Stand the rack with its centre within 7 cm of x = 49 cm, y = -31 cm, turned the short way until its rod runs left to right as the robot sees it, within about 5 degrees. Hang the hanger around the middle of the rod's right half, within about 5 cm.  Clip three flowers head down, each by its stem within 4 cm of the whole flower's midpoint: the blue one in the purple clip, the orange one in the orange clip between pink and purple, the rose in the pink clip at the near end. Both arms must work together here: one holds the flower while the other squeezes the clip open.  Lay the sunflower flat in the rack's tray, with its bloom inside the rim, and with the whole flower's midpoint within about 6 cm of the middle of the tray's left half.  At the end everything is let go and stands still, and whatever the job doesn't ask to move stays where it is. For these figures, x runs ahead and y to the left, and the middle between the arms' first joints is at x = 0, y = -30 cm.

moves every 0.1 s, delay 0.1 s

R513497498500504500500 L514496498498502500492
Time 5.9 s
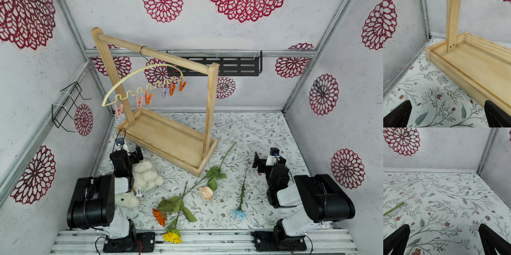C550 R594697373510520597599494491093 L421697380477535591597496526093

R525494495500508500500 L529491497497505500492
R535490493500511500500 L541486495496507500500
R536488492501512500500 L542482493496506500492
R536491491499512500500 L539485492494504500492
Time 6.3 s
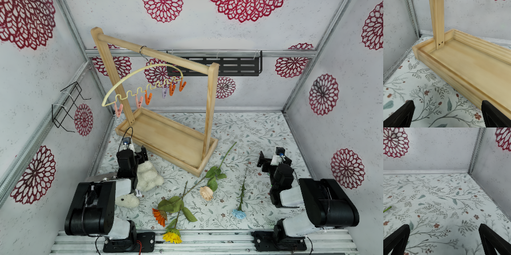C550 R602694371519519596598494482093 L431695379485537591598497518084

R536494490498512500500 L537487492493503500500
R536493489498512500500 L537489490493502501492
R536491490499512500500 L536490487493501501492
R536490491499512500500 L535490486493501501500
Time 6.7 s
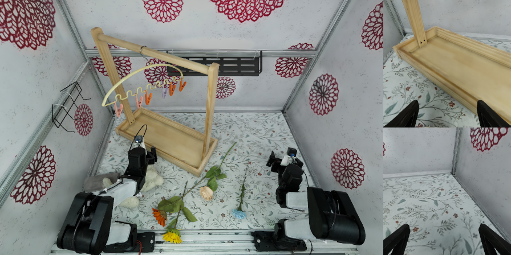C550 R614692368532519593595494469093 L446692376492543590600499509073

R536488493499512500500 L534489485494500501493
R536486493500512500500 L533488484494500502493
R536486493500512500500 L533489483494500502500
R524490495500508500500 L532489483494499502493
